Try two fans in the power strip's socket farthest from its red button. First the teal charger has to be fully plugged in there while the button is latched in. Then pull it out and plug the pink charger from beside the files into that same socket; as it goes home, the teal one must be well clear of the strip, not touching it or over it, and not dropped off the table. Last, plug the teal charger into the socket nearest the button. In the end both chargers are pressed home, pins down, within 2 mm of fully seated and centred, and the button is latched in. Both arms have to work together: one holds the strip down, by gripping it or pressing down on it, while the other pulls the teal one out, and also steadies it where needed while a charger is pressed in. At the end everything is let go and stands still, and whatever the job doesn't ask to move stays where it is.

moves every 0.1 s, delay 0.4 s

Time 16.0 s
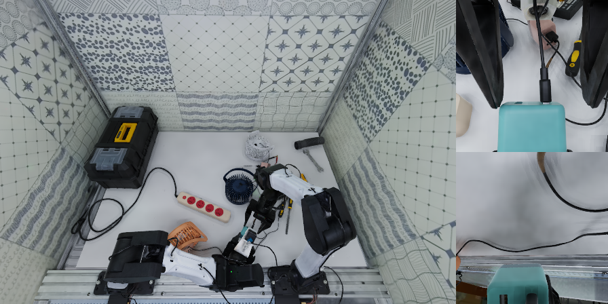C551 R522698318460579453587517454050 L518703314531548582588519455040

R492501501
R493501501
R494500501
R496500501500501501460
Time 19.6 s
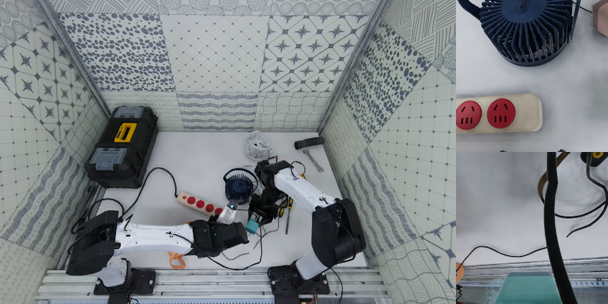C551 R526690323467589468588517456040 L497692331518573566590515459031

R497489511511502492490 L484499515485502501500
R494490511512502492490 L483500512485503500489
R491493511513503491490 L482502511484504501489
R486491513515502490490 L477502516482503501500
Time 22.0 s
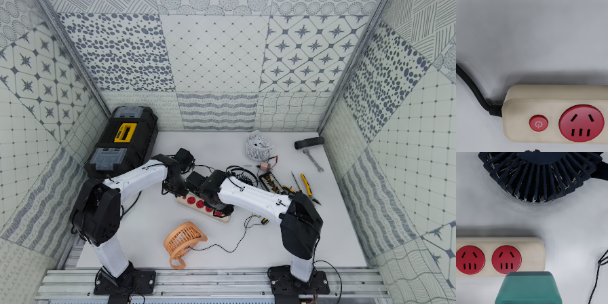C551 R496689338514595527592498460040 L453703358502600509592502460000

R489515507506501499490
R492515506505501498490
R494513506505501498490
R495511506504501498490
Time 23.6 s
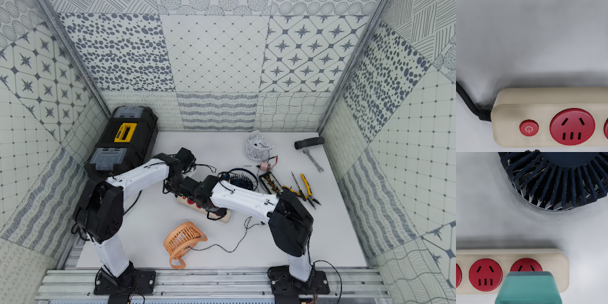C551 R492694341514593533591501459040 L454704358503600506591499460000

R494512494 L497514501
R494514494 L497517499
R495509497 L496519497
R497504499 L497519496
R498501501 L497518496
L497516495
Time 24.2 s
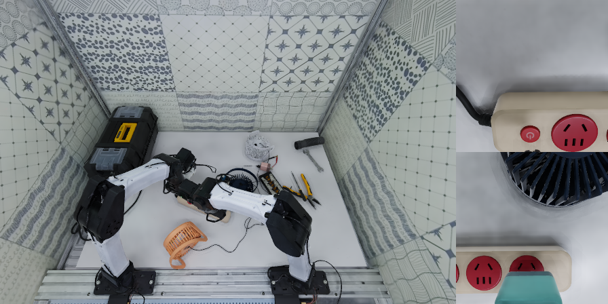C551 R491697339515593533592500460040 L454706359504600507592499460000

L496514495
L496514494
L495515492
L495517492
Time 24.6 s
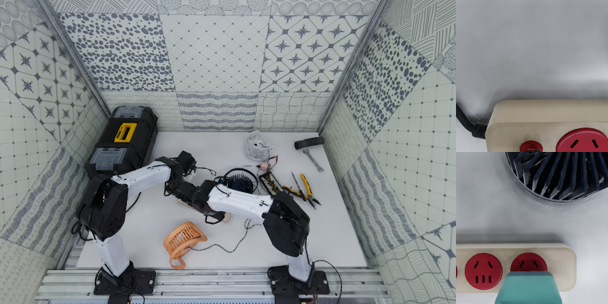C551 R491698339514593533591500459040 L453711358503600506592499460000

L495517492
L495517492
L495517491
L495517491
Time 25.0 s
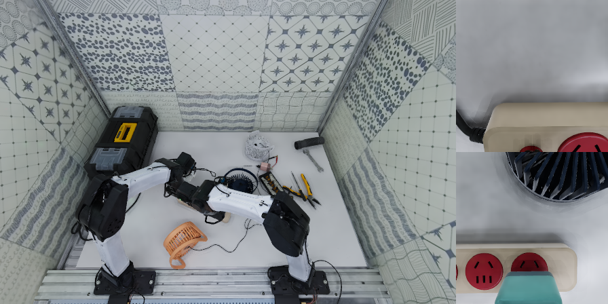C551 R491698339514593533591500459040 L453711358504600508592499460000

L495517491
L495517491497500501500
L495517491497500501500
L495517491497500501500
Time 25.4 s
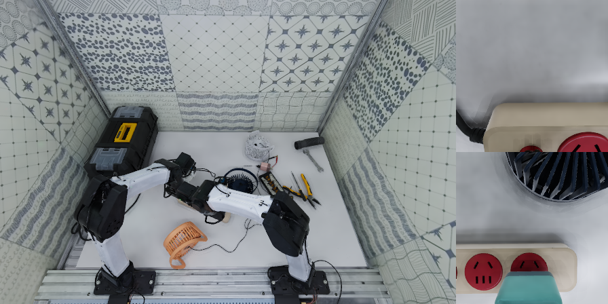C551 R491698339515593533591500459040 L453711358505600508592499460000

L496507495497500501500
L497497498497499502500
L497486499497499502500
L498476500
L498480499
L497488495
L496494494
L497495495
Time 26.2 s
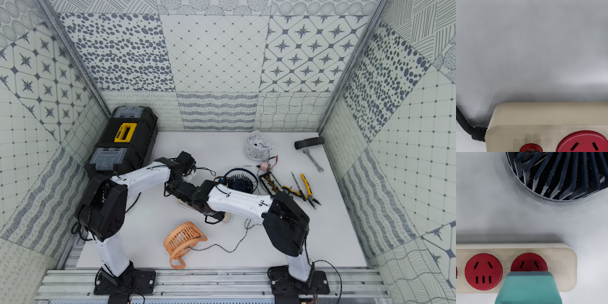C551 R491698339515593533591500459040 L454708359504600508592499460000

L498495497
L498495498
L499495499
L499495499
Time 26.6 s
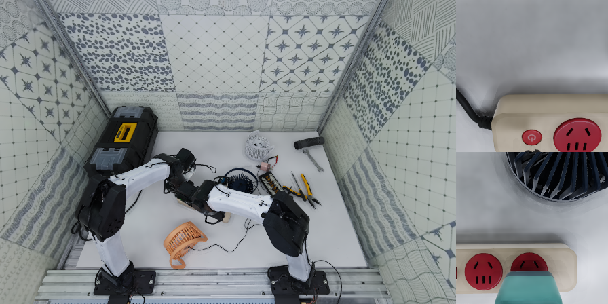C551 R491698339515593533591500459040 L453706358503600506592499460000

L499495500
L499497500
hold
hold
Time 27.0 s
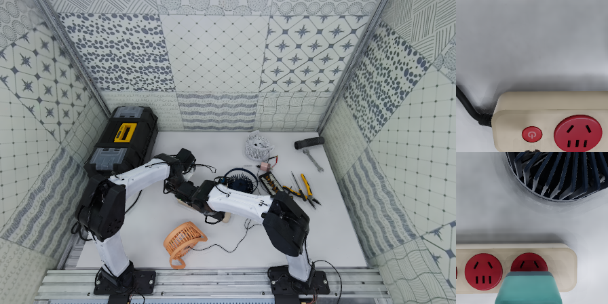C551 R491698339515593533591500459040 L453706358503600505592499460000

L499502499
L500502499
L500502499
hold
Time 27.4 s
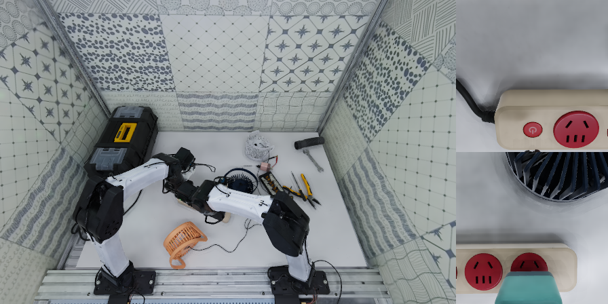C551 R490698339514593533591500459040 L453705358503600506592499461000

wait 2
R500493499
R500485499
R503486503500500501490
R506489505
R508498502
R505501499
R503504497
R503505497
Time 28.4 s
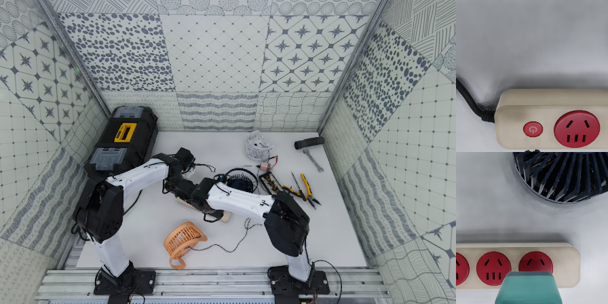C551 R489695339513593534591502459040 L453705358503600506592499461000

R502507496
R501508495
R501508495
R502507495
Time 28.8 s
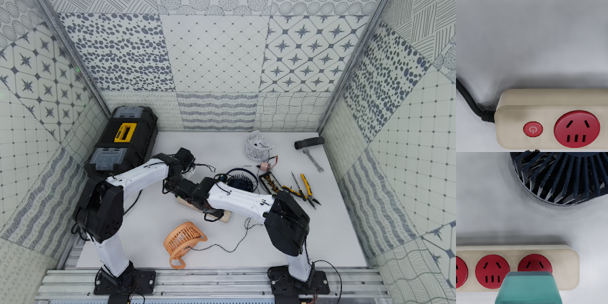C551 R490696340514593534591502459040 L453705358503600506592499461000

R502505495
R501504496
R502504495
R501503496
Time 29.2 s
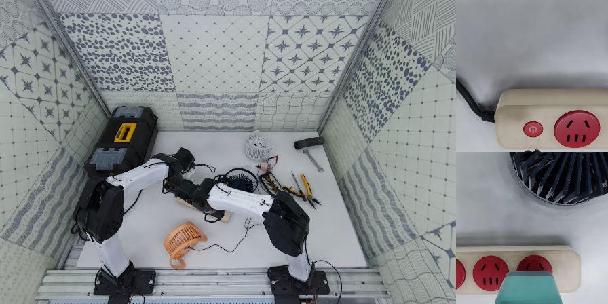C551 R490697340513593534591502459040 L453705358503600506592499461000

R501501497
hold
hold
hold
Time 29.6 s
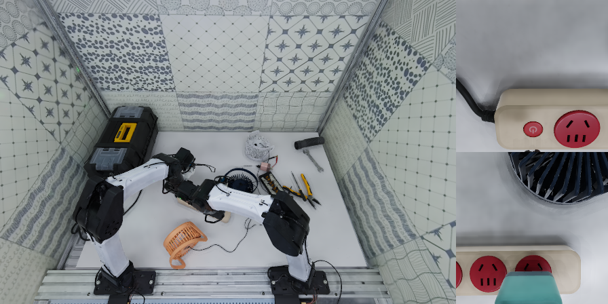C551 R490698339514593533591501459040 L453705358503600506592499461000

R500500500 L512502494496501494500
R500502500 L524503489492501489500
R501503499500500500490 L532504486489501485500
R500503500 L533505487488501485500
R500503500499500499490 L532503489490501486500
L525498494493501489500
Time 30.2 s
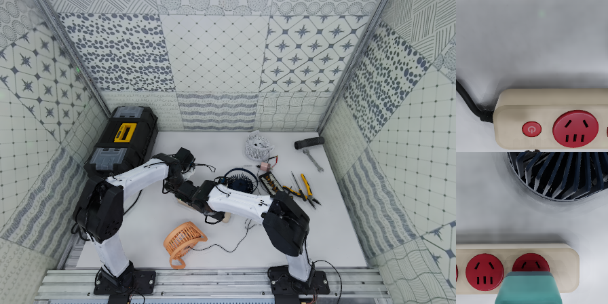C551 R490699339514593533591501459040 L455705357507600505592496461000

R500502500 L523496496495501490500
R500503500 L521496498496501491500
R500503500 L520497497496501492500
R500503500 L519498498496501493500
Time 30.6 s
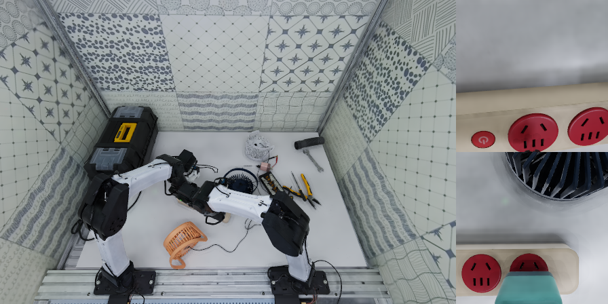C551 R491699338514593533591500459040 L462708353518598493591481462000

R500504501 L518497499497501493500
R500504500 L518497500497501493500
R500504500 L518497499497501493500
R500503501 L516497500498501493500
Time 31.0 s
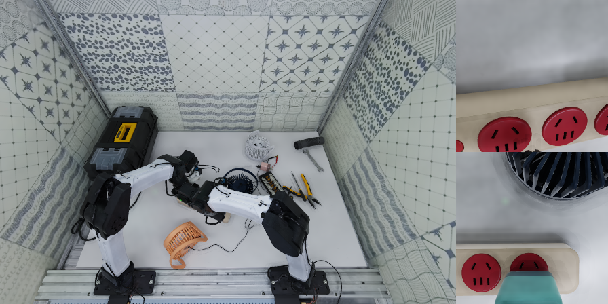C551 R491699338514593533591500459040 L466708351524596489589473463000

L513497501499501495500
L511496503500501496500
L509497503500501497500
L508497503500501497500
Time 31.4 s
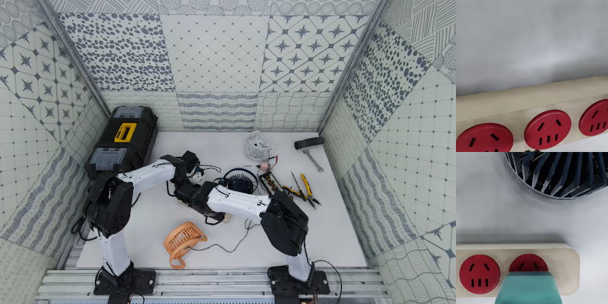C551 R491700338515594532591500459040 L468708350528595486588469464000

L508497503
L507497503
L505498502
L502499501
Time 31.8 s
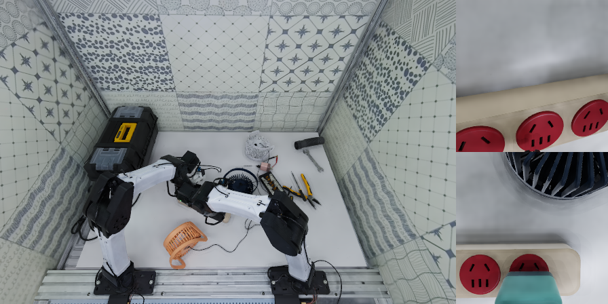C551 R490700338515594532591500459040 L469708350530594486587467464000

hold
hold
hold
L499504500
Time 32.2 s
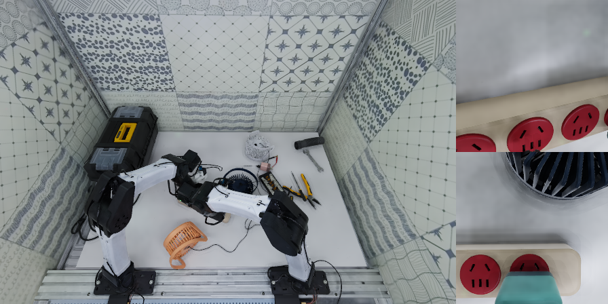C551 R490700338515594532591500459040 L471707351531594486586465464000

L499507500
R501503498499500499490 L499510500
R501506497 L499513499
R501509496497500499490 L494517495498500503500
R502512495497500499490 L488520491497500506500
R503513494496500499490 L483523488495500509500
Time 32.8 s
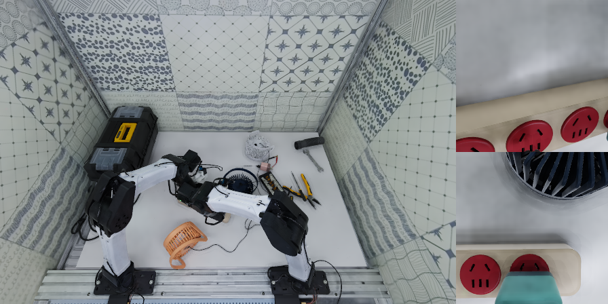C551 R490700338515594532591500459040 L471708352532594486586465463000

R503514493495500498490 L480524488495500511500
R504515492495500498490 L477527486495500513500
R504516491494500498490 L475531484494500514500
R503516491494500498490 L473532483493500515500
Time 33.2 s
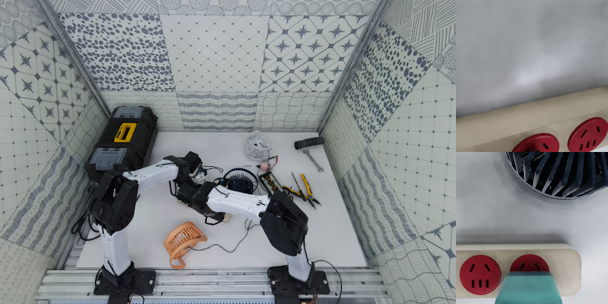C551 R490701339515593532591500459040 L471710351531594485587465464000

R504518489494500497490 L473532483493500515500
R504519488493499497490 L474532483493500515500
R505520488492500497490 L474532483493500515500
R506522488492500497490 L474532483493500515500
R507523487492500496490 L474532483493500515500
R507524485491500496490 L474532483493500515500
R507522485491500496490 L474532483493501515500
R508524484490500496490 L474532483493501515500
R508525483489500495490 L474532483493500515500
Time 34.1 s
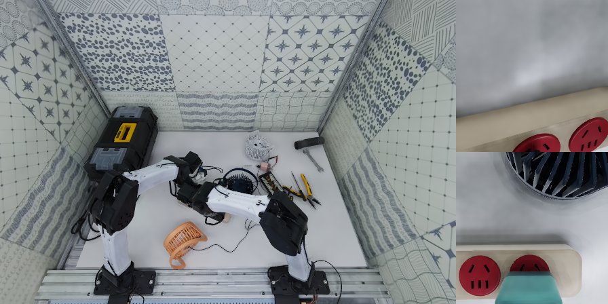C551 R490702338515593532591500459040 L471710351531594485587465464000

R509526482489500495490 L474532483493500515500
R508526482489500495490 L474532483493500515500
R508526482489500495490 L474532483493500515500
R509526483489500495490 L474532483493500515500
R509526483489500495490 L474532483493501515500
R509526483489500495490 L474532483493501515500
R508526482489500495490 L474532483493500515500
R508526482489500495490 L473532483493500515500
R508526483489500495490 L474532483493500515500
R504512492494500498490 L474532483493500515500
R500497500500500500490 L474532483493500515500
R499492502502500501490 L473532483493500515500
R497486503503500502490 L474532483493501515500
R497480506504500503490 L474532483493500515500
R496474509506500503490 L473532483493500515500
R498465503502500502490 L474532483493500515500
R500456498499500500490 L474532483493500515500
R500457499 L474532483493500515500
R502461500 L474533484494500514500
R505475498 L475532484494501514500
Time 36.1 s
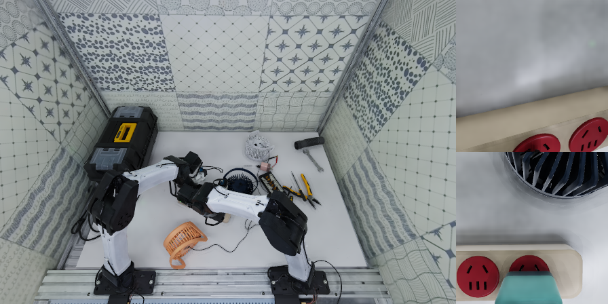C551 R490702338515594532591499459040 L471710351531594485587465464000

R507482497 L475532484494501514500
R504482499 L475532484494500514500
R502482500503500502490 L475532484494500514500
R501483501503500503490 L475532484494500514500
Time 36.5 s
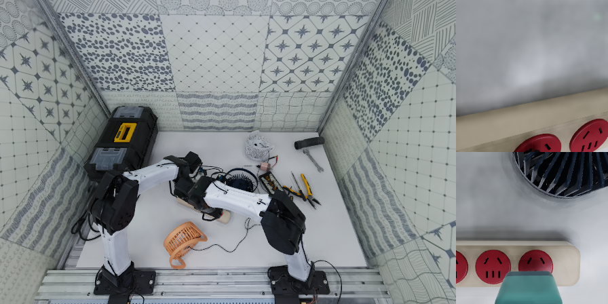C551 R489695338516594529591497459040 L471710351531594485587466464000

R500486501503500503490 L475532484494501514500
R499492502 L475532484494501514500
R498497502 L475532484494500514500
R498501501 L475532484494500514500
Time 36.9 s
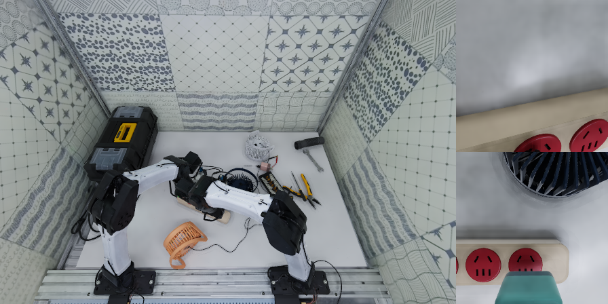C551 R491692338515594530591498459040 L471710351531594485587466464000

R499501501 L475532484494500514500
R499502501 L475532484494501514500
R500503501 L475532484494501514500
R500503501 L475532484494500514500
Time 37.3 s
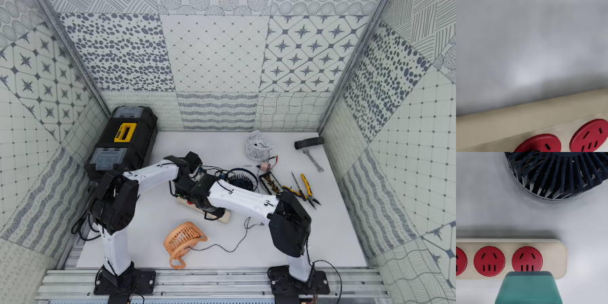C551 R490690338514594531591500459040 L471710351531594485587466464000

R500502500 L475532484494500514500
R499502500 L475532484494500514500
R500502500 L475532484494501514500
R500502500 L475532484494501514500
R500502500 L475532484494500514500
R500502500 L475532484494500514500
R500502500 L475532484494500514500
R500502500 L475532484494500514500
R500502500 L475532484494500514500
R500502500 L475532484494501514500
R511504490492499502490 L483521488496500509500
R522505480485499505490 L491511493498500504500
R531506469478498508490 L495498496499500502500
R532500465475498512490 L499485499501500499500
R518494473481498512490 L499485499
R513498471481497512490 L496471501501500499530
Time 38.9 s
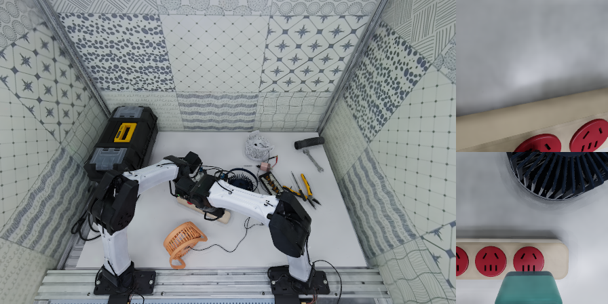C551 R492693336515595528592497460040 L471710351531594485587466464000

R513502468480496512490 L493459502502500499530
R515504467480496510490 L492456502502500499519
R517503467479497512490 L493465499
R518504466477497514490 L492478497
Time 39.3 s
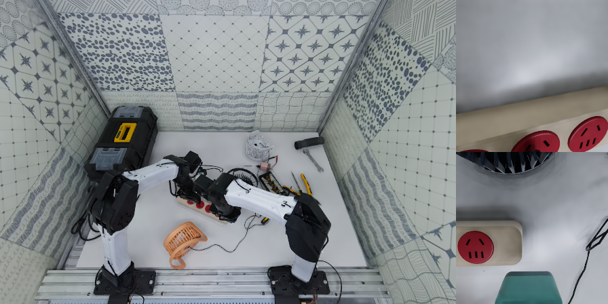C551 R502693330508599510591497458040 L471709351530594484587466464010

R522508463474496515490 L492489495
R520508465472496516490 L493491497
R516510469472496517490 L494491499
R512510472474495517490 L494491499
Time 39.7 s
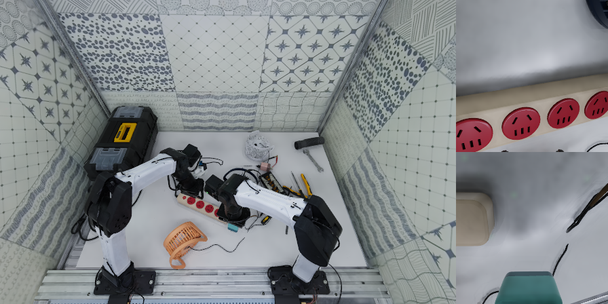C551 R509697321502600491592495460040 L471700352531594485587466464029

R506506477479495514490 L495491500
R502507480482496512490 L497492500
R501507483484497510490 L499497499
R503508483485498509490
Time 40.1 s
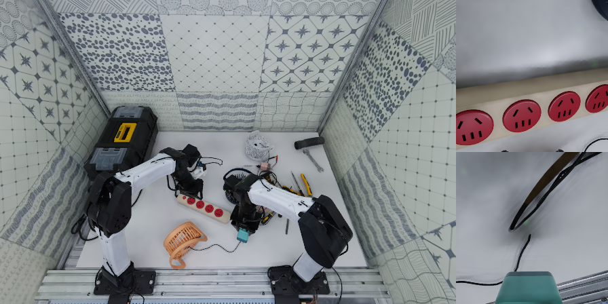C551 R518702315492595469592495461040 L470700352530594484587466464029

R501505487487499508490 L500503499
R499504489490499507490 L500502499
R497504490492499507490 L500502499
R497505490493500506490 L500502499
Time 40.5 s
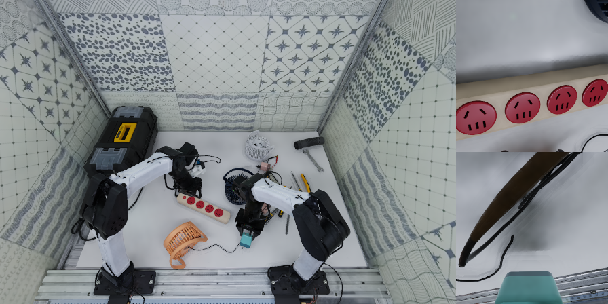C551 R520705313488589457594496465040 L469697352531594486586466463029

R497506490493501506490 L500502499
R497506491493501506490 L500502499
R497503491494501505490 L500502499
R497500491494502505490 L500502499
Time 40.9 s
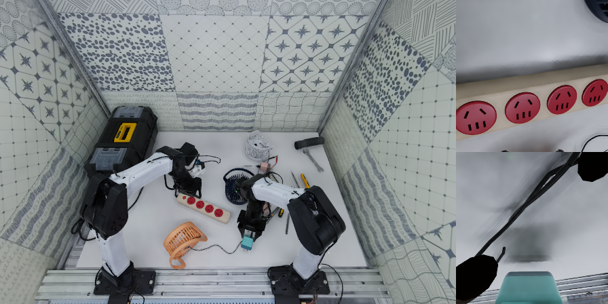C551 R521708312487587453594496467040 L469697352531594486586466463029

R497500491495501504490 L499502499
R497500491495501504490 L499502500
R497500491495501504490
R497500492495501504490
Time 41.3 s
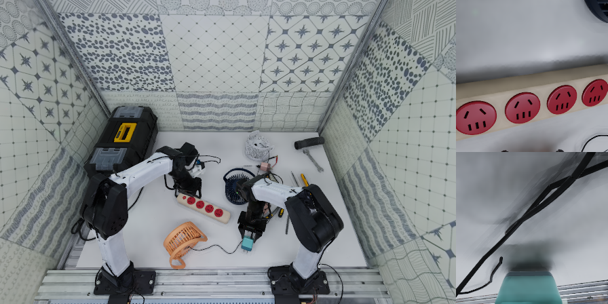C551 R521709312486587452594497467040 L469697352531594486586466463029

R498499493495501503490
R498499495496501502490
R499499497
R500499498
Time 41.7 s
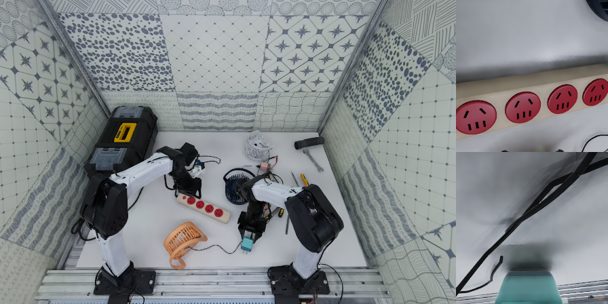C551 R520709311484586451594498466040 L469697351531594486586466463029

R500499498
R501498499
hold
hold
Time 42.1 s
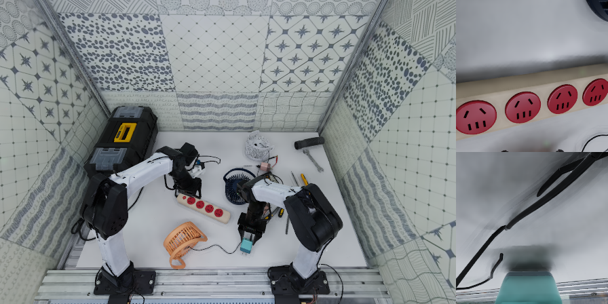C551 R520710310482584448594499466040 L469697351531594486586466463029

hold
hold
hold
hold
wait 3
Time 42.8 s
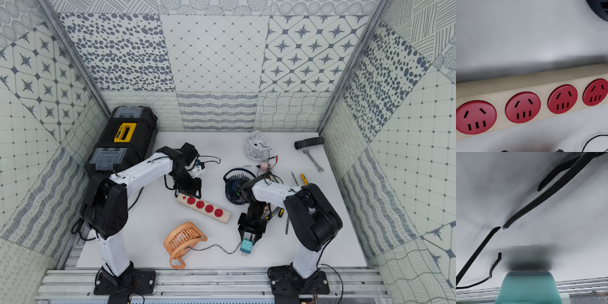C551 R520709310482583448594498466039 L469697351531594486586466463029

hold
hold
R499500501501500501509
hold
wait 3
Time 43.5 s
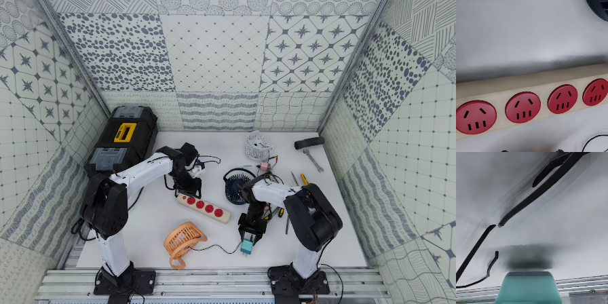C551 R520709309483583447594498466039 L469697351531594486586466463029

hold
R499500501501500500514
hold
R499500501501500500496
R499500501501500500490
R499500501501500500494
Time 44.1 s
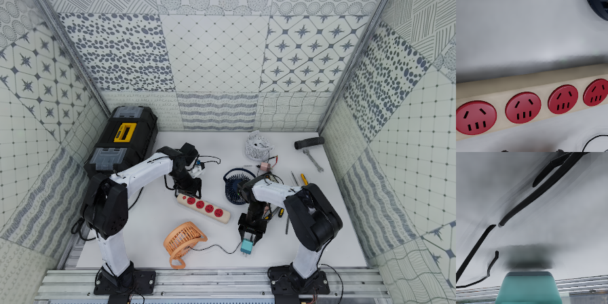C551 R520709309482583447594498466045 L469698351531594485586466463029

hold
hold
hold
R500500500500500500523 L514498495504496497500
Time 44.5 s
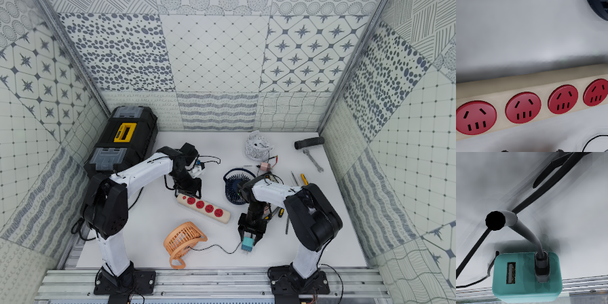C551 R520709310482583448594498466043 L469698351531594485586466463029

R501500500500500500523 L528495490509492495500
R501500500500500500513 L532493488510490494500
L541482489515487491505
L544477496519484489505
L537480499516484490500
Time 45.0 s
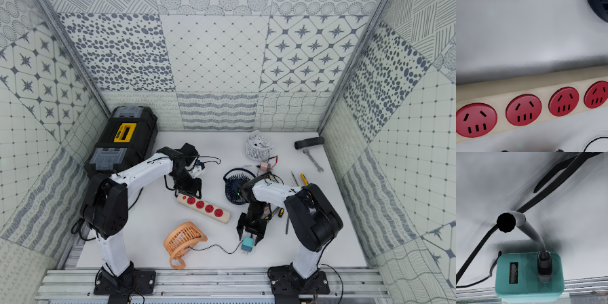C551 R520709310482584448594499466065 L470700350531594487587466465029

R503486503 L539481499517483489505
R506472507501499500500 L541483499518481488505
R505472507 L532484500515483489500
R515470510504498501500 L536480499517482487500
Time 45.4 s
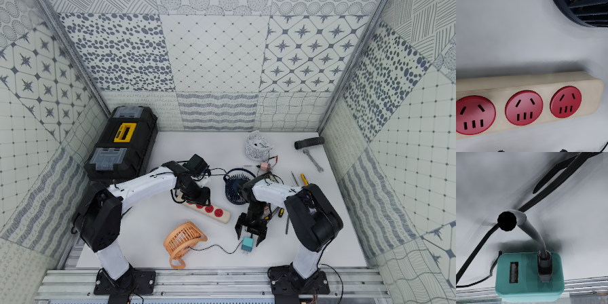C551 R520709310482584448594499466065 L482699343536593500588465467034

R525473510505496501500 L539477501520480486500
R524480508503496500500 L529479503517483488500
R526485515507494501500 L531478501517484487508
R530490520510492502500 L529477503517482486508
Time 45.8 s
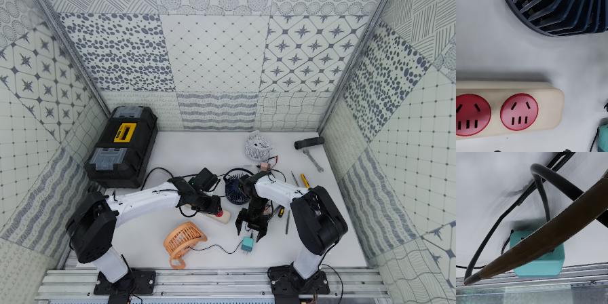C551 R520702313479585451594503465065 L492699339541590514589464473038

R529493520511491502500 L526478503516482486500
R529494529514491503492 L529478498517483486505
R526497534515489504492 L528479499517482485500
R522499535514489504495 L525482501516482487500
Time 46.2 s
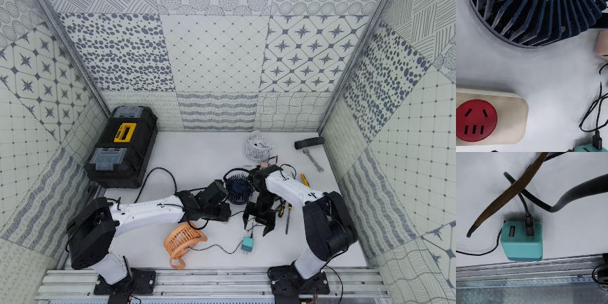C551 R527697317476587456594509466065 L500699336543585532590462479046

R520502540516489505494 L524487499516482487500
R517504544517489505495 L523489499516481488500
R514506543516490505500 L521488499515483488500
R512509545516490505500 L521487498515483487500
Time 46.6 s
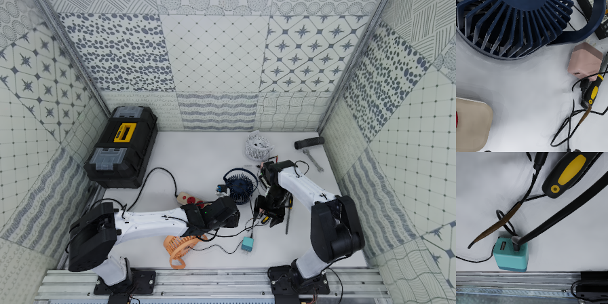C551 R536695326474591467594517472058 L509695332546575548588457482050

R509510544515490505500 L521483500515483486500
R507509542515491505500 L521481500515484486500
R504507534512493504500 L518478502512486486500
R502505530511493504500 L516477503511487487500
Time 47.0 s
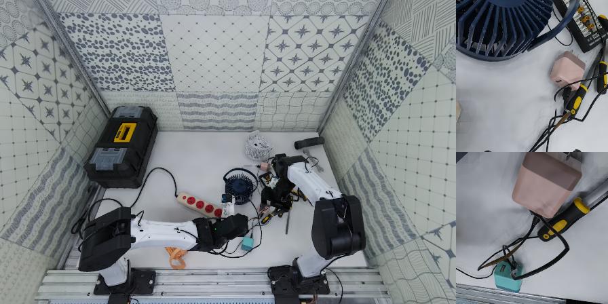C551 R540695337470593479595527481053 L514697329543566562588455487050

R500505527510494504500 L514478503510488487500
R500505526509495504500 L514481500510490489500
R500505523508496504500 L512484498508491490500
R500505522507497504500 L511484498507492491500
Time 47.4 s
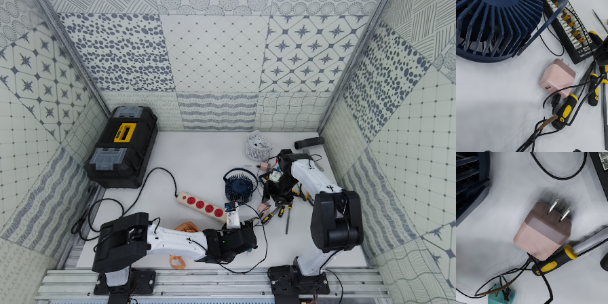C551 R543697345468594487594531490053 L519697328540556573587451490050

R499504521507497504500 L510483499507492491500
R499504521506497504500 L510483499507493491500
R499504521506497503500 L510485498507493491500
R499504518505497503500 L508486498505494492500
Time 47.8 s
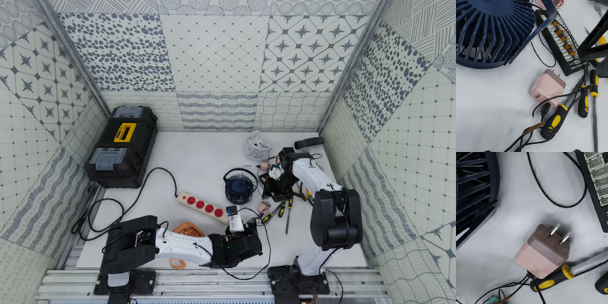C551 R543698349465594492594534496053 L521696327537550578585448492050

R499504515504498502500 L507486499504495493500
R499503512503498502500 L505486500503496493500
R499503511503499502500 L505487500503497494500
R499503510 L505488499502497494500
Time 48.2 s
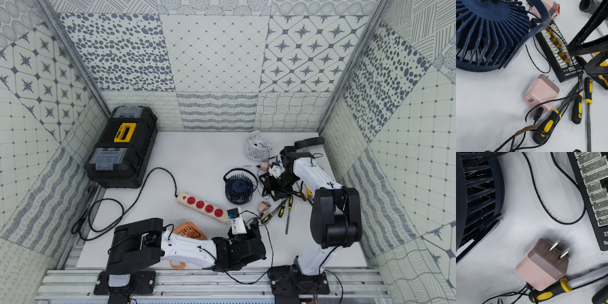C551 R544698353464593496593536499053 L523696326535545582584447493050

R499503510 L505489499502498494500
R499503508 L504490499502498495500
R499501506 L503493499501499497500
R500500503 L501496500
